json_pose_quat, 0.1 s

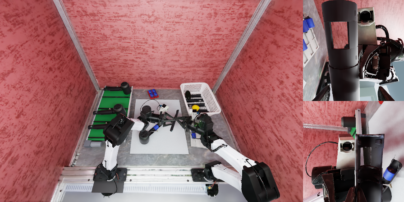R 296 -118 195, 60 76 -24, -3 -28 -96, 2. L 282 -87 186, -21 -98 3, -8 5 100, 56. Camera -119 57 893, 63 0 -78, 0 -100 1
{"right": {"position": [0.296, -0.118, 0.195], "rotation": [0.566, -0.760, 0.205, -0.245], "gripper": 0.002}, "left": {"position": [0.282, -0.087, 0.186], "rotation": [0.718, 0.687, -0.107, -0.044], "gripper": 0.056}}

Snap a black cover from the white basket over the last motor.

{"right": {"gripper": 0.000}, "left": {"position": [0.280, -0.091, 0.176], "rotation": [0.716, 0.689, -0.097, -0.050]}}
